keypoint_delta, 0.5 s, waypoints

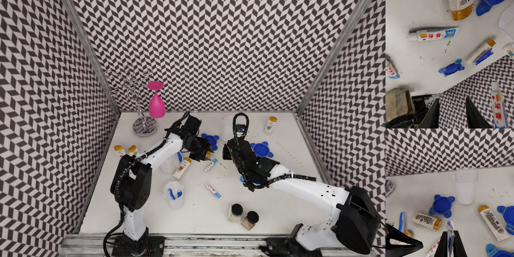R 152 675 468, -10 47 88, 99 13 4, 5. L 67 751 452, 65 76 5, 41 -40 82, 33. Camera 887, -1 78 63, 100 2 0

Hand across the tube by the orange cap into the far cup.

R558403610482564444472557454 L562538422376576484339537488
